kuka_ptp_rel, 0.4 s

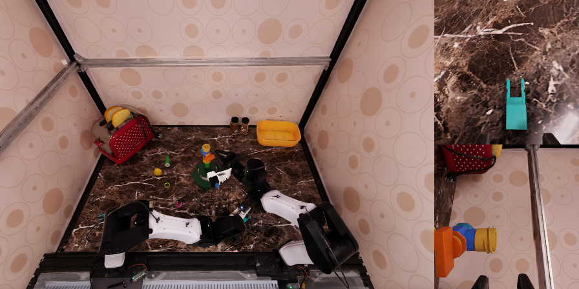R joints 33 79 34 45 -17 -90, 347 -63 245, 70 71 0, 0 -1 100, 23. L joints -80 111 62 0 -22 -23, 150 -150 48, 48 -54 -69, -74 -67 0, 40. Camera -131 -52 878, 64 -1 -77, -1 -100 1

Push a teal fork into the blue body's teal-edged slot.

R: GRIP(24.1)
L: PTP_REL {A1 0.77, A2 3.38, A3 1.82, A4 1.15, A5 0.09, A6 0.25}
L: GRIP(38.9)
